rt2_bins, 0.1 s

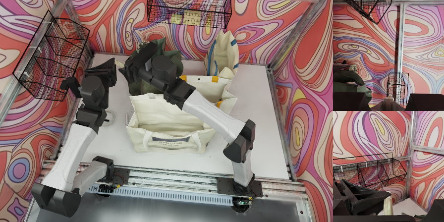R 327 218 389, 50 86 0, 86 -51 1, 45. L 350 269 384, 98 21 -3, 3 0 100, 15. Camera -155 27 961, 48 3 -88, 9 -100 1

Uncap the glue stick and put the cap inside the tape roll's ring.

0 128 128 128 127 128 128 96 128 128 128 128 128 128 255
